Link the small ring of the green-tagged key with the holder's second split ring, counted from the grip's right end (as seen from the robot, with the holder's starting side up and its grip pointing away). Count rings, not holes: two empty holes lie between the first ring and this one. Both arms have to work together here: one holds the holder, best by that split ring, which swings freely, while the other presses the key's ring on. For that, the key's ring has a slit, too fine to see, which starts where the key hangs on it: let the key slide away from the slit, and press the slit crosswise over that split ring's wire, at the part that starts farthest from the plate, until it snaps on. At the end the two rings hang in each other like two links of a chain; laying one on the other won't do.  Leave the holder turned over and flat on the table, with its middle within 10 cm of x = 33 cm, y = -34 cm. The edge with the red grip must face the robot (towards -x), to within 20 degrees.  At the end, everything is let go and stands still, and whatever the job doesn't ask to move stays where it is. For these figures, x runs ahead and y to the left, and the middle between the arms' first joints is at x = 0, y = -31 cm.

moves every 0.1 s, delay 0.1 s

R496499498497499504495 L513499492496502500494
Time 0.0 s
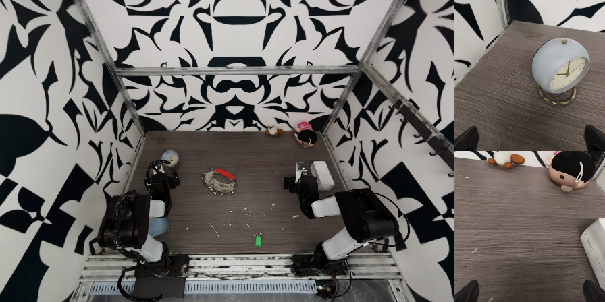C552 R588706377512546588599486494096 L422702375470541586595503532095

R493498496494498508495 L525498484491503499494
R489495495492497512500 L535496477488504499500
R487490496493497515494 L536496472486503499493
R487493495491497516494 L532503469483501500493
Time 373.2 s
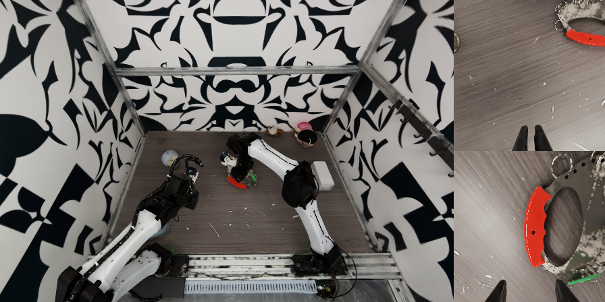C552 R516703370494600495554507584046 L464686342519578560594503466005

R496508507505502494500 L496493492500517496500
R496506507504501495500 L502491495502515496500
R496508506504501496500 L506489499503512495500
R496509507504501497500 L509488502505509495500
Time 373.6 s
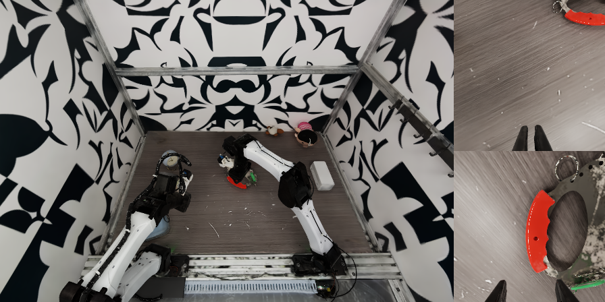C552 R514705370498600496555504584046 L459688339524581553590502456005

R496511506504501497500 L510487504505506495500
R495512507504501498500 L509486505506505495500
R494514507504501498500 L508486506506504495500
R494515507504501498500 L508486506506503494500
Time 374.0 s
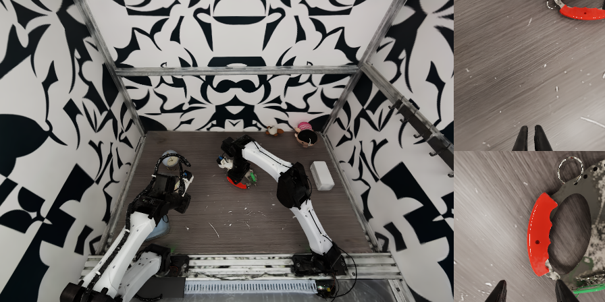C552 R513706370499600496555504584046 L459688338526581552588501453005

R495512507504501498500 L507487506505502495500
R497510507504501498500 L505488507505501496500
R498508507504501498500 L504491507504501498500
R499507507504501498500 L502492507504500498500
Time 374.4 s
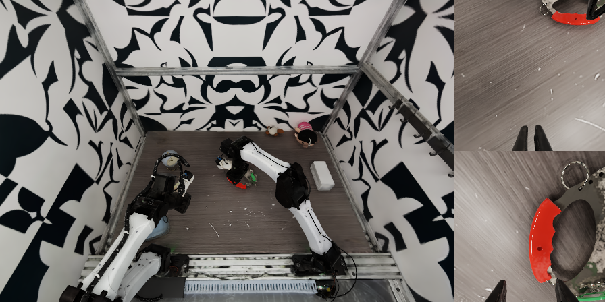C552 R512708370499600496555504584046 L461686338531579552587499451005

R499508507503501498500 L501493505503500499500
R499507507503501498500 L500495504
R499507506503501498500 L500497502
R498503505
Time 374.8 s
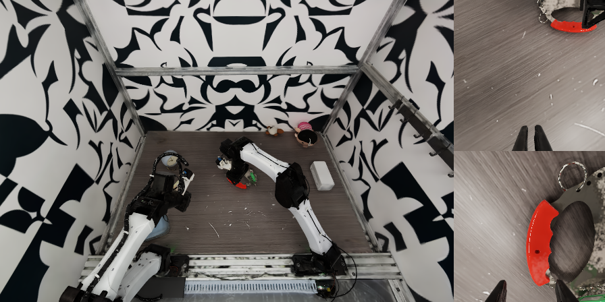C552 R512710370501600497555502583046 L462685339532577555587499451005

R498499504
R499498502
R500498501
R500498501
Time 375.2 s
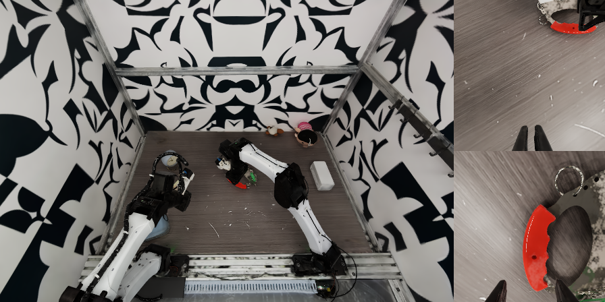C552 R512710371501600499556500583046 L462684339532577555587499450005

R500498500
R500498500
R500498500
R500498500
R500498500
R500498500
R500498500
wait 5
R500502500
R499505501
R499507502
R498509503
R498512503
R497514504
R497517504499499500505
R498519504499499500505
R497518504
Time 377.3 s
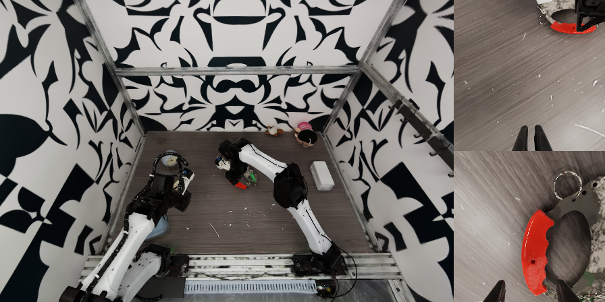C552 R511712372501600500556500583049 L462684339532577555587499450005

R497516503
R498517502
R499519501
R501521500
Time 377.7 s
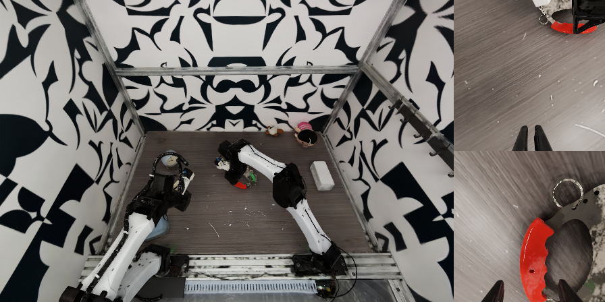C552 R510713373500600501556499583051 L462684339532577555587499451005

R502523498
R502523498
R502522499
R502523499
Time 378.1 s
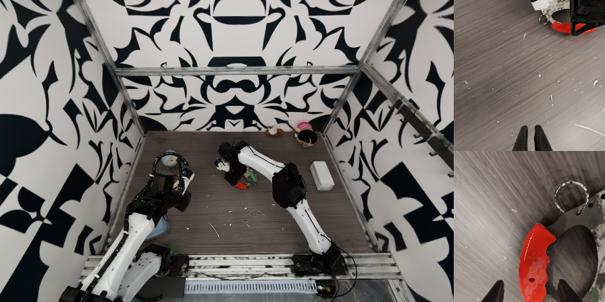C552 R510716373500600501556499583051 L462684339532577555587499451005

R502520499
R502518498
R502516498
R503515498
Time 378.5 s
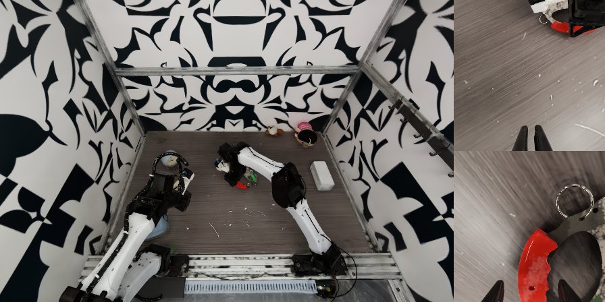C552 R510717373500600501556499583051 L462684339532577555587499451005

R503515497497499499500
R503515497497499499500
R503513497
R502508498
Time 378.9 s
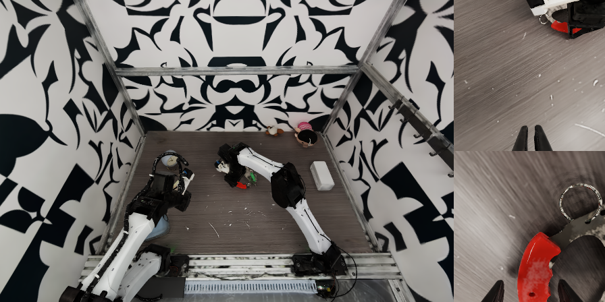C552 R510720373501600500555499583051 L462684339532577555587499451005

R501503500
hold
hold
hold
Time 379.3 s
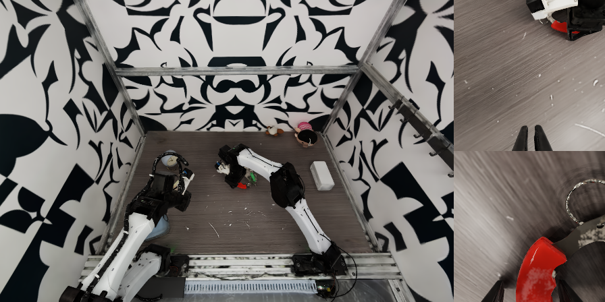C552 R511722373501600499555500584051 L462684339532577555587499451005

hold
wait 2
R500499500500500500495
R500499500500500500495
R500499500500500500495
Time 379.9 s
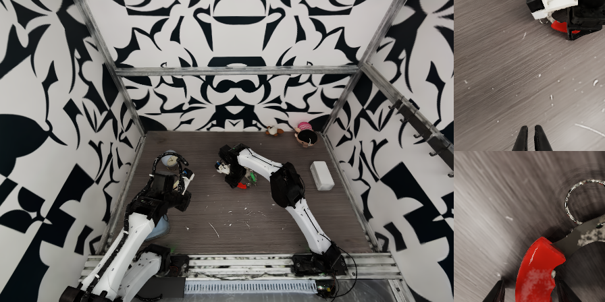C552 R511722373501600499555501584048 L462684339532577555587499451005

R500499500500500500495
hold
hold
hold
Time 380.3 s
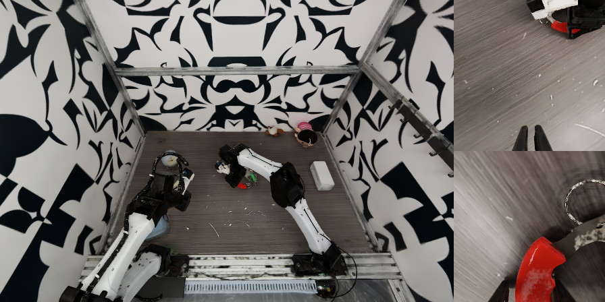C552 R511722373501600499555501584042 L462684339532577555587499451005

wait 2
R500499500500500499495
R500499500500500500495
R500499500500500500495
R499499501501500500495
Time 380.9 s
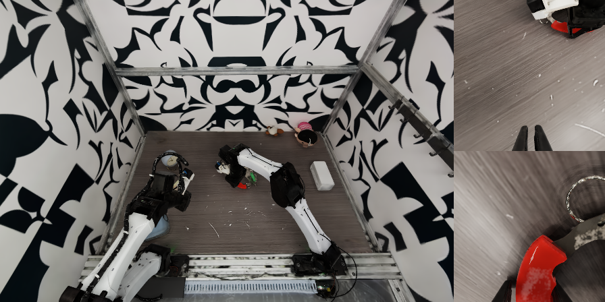C552 R511722373501600498555501584037 L462684339532577555587499451005

hold
hold
hold
hold
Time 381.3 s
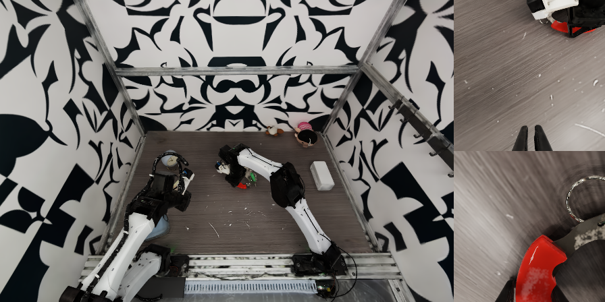C552 R511722373501600498555501584033 L462684339532577555587499451005

hold
R499499501501500500495
R499499501501500500495
R499499501501500500495
R499499501500500500495
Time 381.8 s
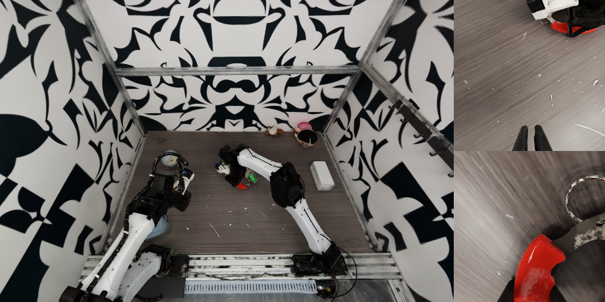C552 R511722373501600498555501584030 L462684339532577555587499451005

R499499501500500500495
R499499501500500500508
hold
hold
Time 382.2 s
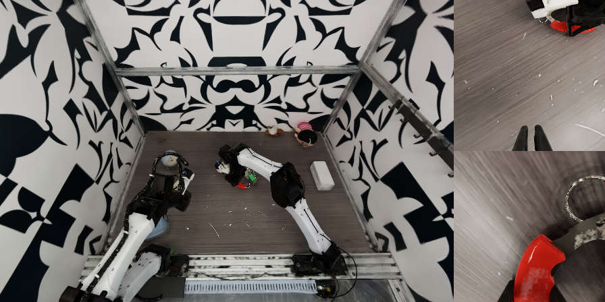C552 R511721373500600499555501584030 L462684339532577555587499451005

R501501499
hold
hold
hold
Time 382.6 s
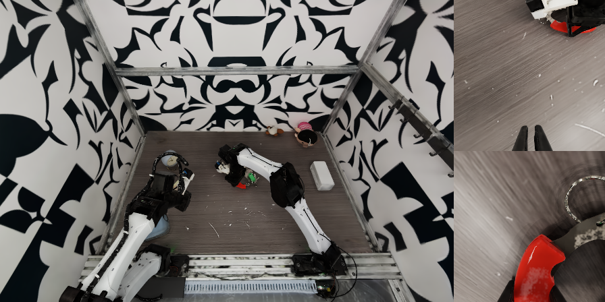C552 R511721373501600499555501584030 L462684339532577555587499451005

hold
R500500498500498500500
R500500496500496501500
R500500493500493501500
R500500491501491500500
